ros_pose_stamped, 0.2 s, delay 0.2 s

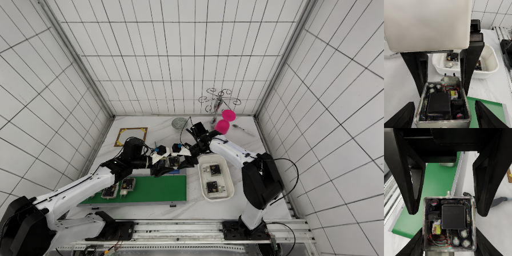R 265 3 166, -22 78 -59, 97 26 -2, 59. L 253 41 184, 21 -86 -46, -97 -23 -2, 73. Camera -54 -65 800, 65 0 -76, 0 -100 0
right_pose: {position: {x: 0.2653, y: 0.0028, z: 0.1656}, orientation: {x: -0.547, y: -0.704, z: -0.270, w: 0.364}}
right_gripper: {position: 0.0588}
left_pose: {position: {x: 0.2530, y: 0.0407, z: 0.1843}, orientation: {x: 0.668, y: -0.534, z: 0.411, w: 0.315}}
left_gripper: {position: 0.0731}

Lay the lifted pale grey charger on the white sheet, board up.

right_pose: {position: {x: 0.2653, y: 0.0028, z: 0.1656}, orientation: {x: -0.547, y: -0.703, z: -0.270, w: 0.365}}
right_gripper: {position: 0.0448}
left_pose: {position: {x: 0.2528, y: 0.0439, z: 0.1727}, orientation: {x: 0.684, y: -0.525, z: 0.402, w: 0.309}}
left_gripper: {position: 0.0674}
